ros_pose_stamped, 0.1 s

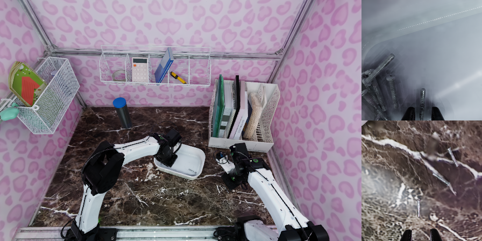R 201 -268 93, 20 9 -98, 50 -86 3, 18. L 332 6 17, 17 -10 -98, -55 -84 -1, 18. Camera -107 -46 876, 64 -1 -77, -1 -100 1
right_pose: {position: {x: 0.2008, y: -0.2684, z: 0.0926}, orientation: {x: -0.959, y: -0.261, z: -0.107, w: 0.015}}
right_gripper: {position: 0.0181}
left_pose: {position: {x: 0.3325, y: 0.0065, z: 0.0171}, orientation: {x: 0.953, y: -0.286, z: 0.094, w: 0.023}}
left_gripper: {position: 0.0184}

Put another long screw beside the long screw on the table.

right_pose: {position: {x: 0.2008, y: -0.2683, z: 0.0926}, orientation: {x: -0.959, y: -0.260, z: -0.107, w: 0.016}}
right_gripper: {position: 0.0188}
left_pose: {position: {x: 0.3333, y: 0.0054, z: 0.0156}, orientation: {x: 0.953, y: -0.287, z: 0.092, w: 0.024}}
left_gripper: {position: 0.0186}
